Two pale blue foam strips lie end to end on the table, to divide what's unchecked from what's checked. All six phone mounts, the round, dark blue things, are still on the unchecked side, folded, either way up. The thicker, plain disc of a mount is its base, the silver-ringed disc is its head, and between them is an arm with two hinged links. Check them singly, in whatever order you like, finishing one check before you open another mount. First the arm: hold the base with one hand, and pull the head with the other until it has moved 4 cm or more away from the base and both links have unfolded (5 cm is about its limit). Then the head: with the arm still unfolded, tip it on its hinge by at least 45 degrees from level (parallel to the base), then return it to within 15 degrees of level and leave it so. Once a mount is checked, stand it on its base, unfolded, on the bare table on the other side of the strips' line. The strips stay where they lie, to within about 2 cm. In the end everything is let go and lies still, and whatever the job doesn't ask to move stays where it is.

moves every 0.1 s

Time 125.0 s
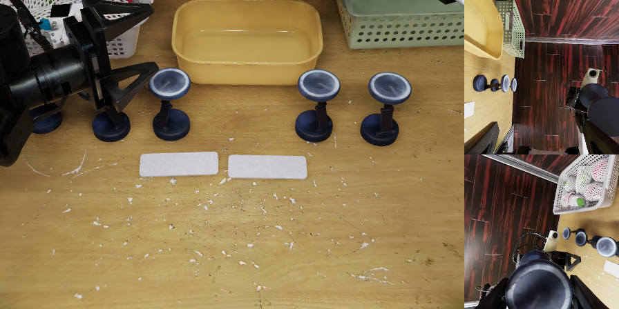C551 R505595407409528532535591522061 L478627397587502550500400505086

R498537510501492466490 L496496501501500500500
R499551503502492466490 L496496501501499500500
R499554498503491467490 L497496501
R502550494505490468490 L497496501501499501500
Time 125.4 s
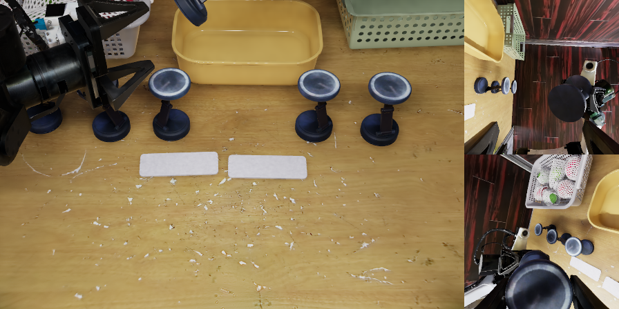C551 R503608411419552527558576528061 L477627398586502551500400505086

R503544495508490469490 L497496502
R504541496509490469490 L497496502501498501500
R504540495509490469490 L498496502
R505540496509490469490 L498496502501498501500
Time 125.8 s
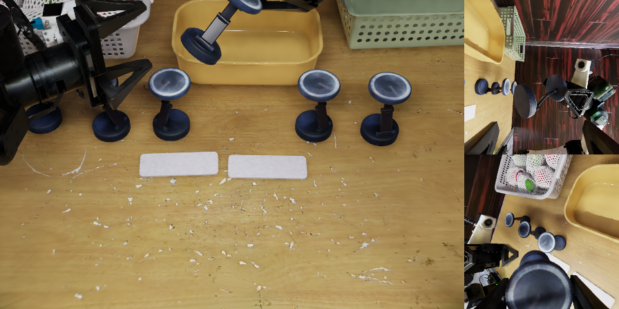C551 R501620411433570526573555540061 L476627399585502552500400505086

R507540496509490469490 L498496502501497501500
R508539496509490470490 L498496503501497501500
R508538497509490470490 L498496502501497501500
R508538497509490469490 L498496501501497501500
